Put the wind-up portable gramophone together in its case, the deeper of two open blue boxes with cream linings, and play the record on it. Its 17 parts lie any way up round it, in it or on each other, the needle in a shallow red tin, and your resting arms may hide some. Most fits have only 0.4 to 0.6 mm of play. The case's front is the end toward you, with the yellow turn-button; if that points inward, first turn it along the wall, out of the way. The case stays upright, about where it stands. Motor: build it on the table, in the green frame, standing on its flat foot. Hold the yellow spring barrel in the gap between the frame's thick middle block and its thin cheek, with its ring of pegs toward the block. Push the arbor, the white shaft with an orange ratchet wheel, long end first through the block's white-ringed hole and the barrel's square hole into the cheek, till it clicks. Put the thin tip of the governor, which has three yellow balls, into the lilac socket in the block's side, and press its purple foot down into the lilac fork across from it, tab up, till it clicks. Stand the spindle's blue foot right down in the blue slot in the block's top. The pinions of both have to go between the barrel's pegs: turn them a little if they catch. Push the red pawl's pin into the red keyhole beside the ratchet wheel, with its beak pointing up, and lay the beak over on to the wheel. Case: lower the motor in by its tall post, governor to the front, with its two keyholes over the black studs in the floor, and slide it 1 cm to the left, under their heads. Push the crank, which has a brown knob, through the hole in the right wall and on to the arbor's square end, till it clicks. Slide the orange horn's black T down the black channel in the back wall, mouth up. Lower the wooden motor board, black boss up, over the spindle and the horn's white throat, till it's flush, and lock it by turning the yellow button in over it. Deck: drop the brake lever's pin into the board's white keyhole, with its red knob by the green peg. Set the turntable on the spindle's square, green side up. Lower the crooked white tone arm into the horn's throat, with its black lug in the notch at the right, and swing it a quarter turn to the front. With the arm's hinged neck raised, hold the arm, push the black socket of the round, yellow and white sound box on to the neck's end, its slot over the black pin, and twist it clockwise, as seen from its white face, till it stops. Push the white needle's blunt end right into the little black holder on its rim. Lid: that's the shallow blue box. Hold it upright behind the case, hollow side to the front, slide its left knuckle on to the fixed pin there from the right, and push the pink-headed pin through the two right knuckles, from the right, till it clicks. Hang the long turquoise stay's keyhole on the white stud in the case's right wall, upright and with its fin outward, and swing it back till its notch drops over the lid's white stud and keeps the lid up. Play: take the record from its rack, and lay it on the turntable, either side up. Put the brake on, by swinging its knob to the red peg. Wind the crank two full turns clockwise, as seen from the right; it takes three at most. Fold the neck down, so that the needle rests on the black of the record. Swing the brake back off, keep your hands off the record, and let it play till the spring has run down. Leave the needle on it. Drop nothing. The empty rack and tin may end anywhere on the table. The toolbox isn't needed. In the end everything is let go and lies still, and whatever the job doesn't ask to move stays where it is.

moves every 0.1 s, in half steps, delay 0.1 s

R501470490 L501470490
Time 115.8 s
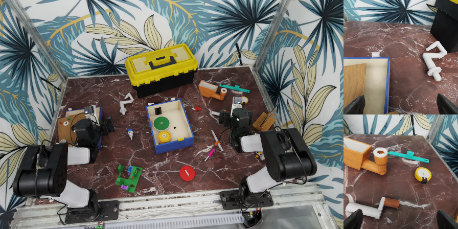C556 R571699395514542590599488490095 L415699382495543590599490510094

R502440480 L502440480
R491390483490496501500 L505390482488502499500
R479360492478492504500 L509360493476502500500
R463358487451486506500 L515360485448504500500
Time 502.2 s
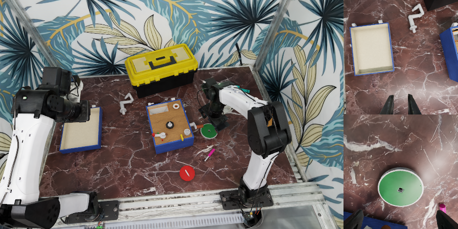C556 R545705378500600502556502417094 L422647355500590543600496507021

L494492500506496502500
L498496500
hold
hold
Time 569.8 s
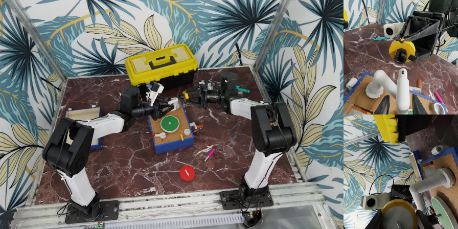C556 R512675398403516519510594467043 L498677386590528533542462418031

L505492506
L502498504
hold
hold
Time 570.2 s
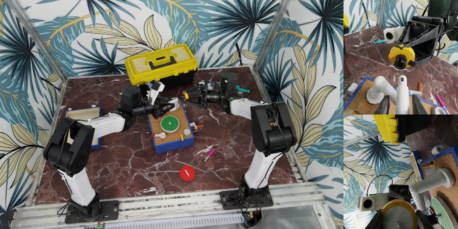C556 R512675398403516519510594467043 L499675387590526534542463417031

hold
L500500500498500500482
L500500500498500500483
L500500500500500500491
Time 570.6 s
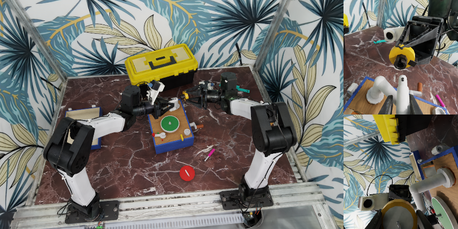C556 R512675398403516519510594467043 L499675387590526534542463417019

hold
hold
hold
L500500500500500500486
L500502500500500500486
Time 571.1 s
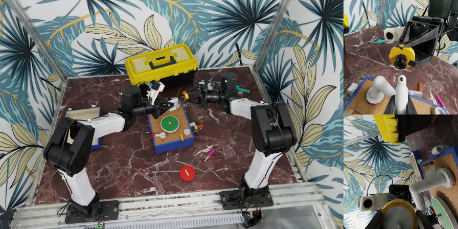C556 R512675398403516519510594467043 L499675387590526534542463417014

L500500500500500500488
L500500500500500500488
L500500500500500500488
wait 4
L494502501500514500490
L490502503500528500490
L492502499500526500490
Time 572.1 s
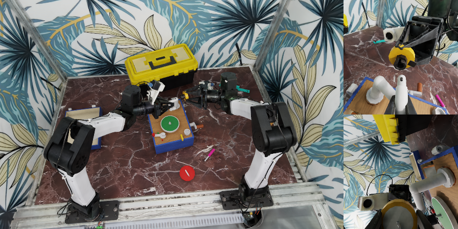C556 R512675398403516519510594467043 L499675387591526532540463416013

L491502493500534502490
L489506491502538502490
L491504493502532502490
L493506487502522500490
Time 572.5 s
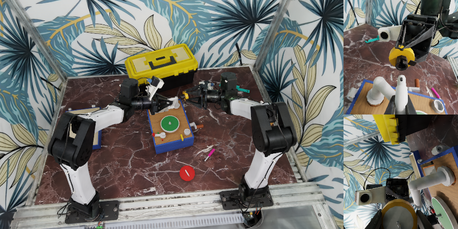C556 R512675398403516519510594467043 L497675389595526519528462412013

L497506488502512500490
L497504488500508500490
L497504490498508500490
L497504492498506500490
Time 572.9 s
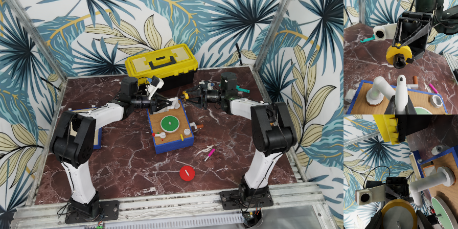C556 R512675398403516519510594467043 L497675388595526514524463410013

L497502494
L497502494
L498502496
hold
